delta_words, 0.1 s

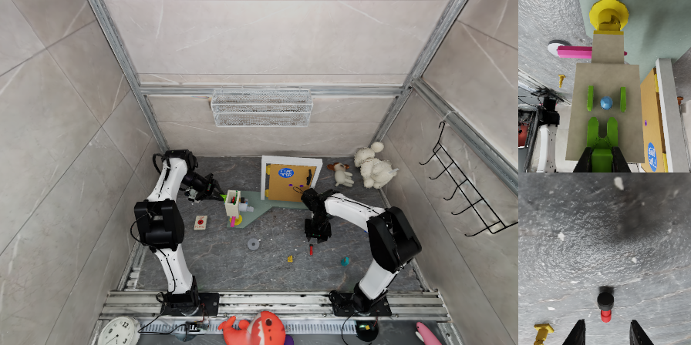R 232 852 348, -3 98 -19, 98 0 -18, 36. L -147 700 461, 70 71 -9, 11 2 99, 13. Camera 901, 0 77 64, 100 0 0

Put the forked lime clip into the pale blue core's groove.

R open 1 L right 3 down 1 away 3 tipaway 1 ccw 1 tipleft 2 close 13
